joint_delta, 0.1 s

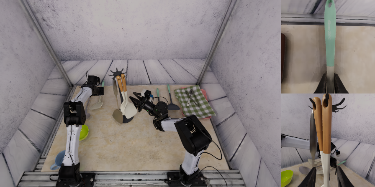R joints 27 102 46 73 -30 10, 381 -14 278, 51 81 27, 85 -53 0, 30. L joints -1 151 132 -37 4 -4, 640 280 27, 57 -9 -82, -1 -100 9, 11. Camera -148 -54 891, 67 0 -74, -1 -100 0

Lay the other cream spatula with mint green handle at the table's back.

R500501498500501501501 L502502500478494500495
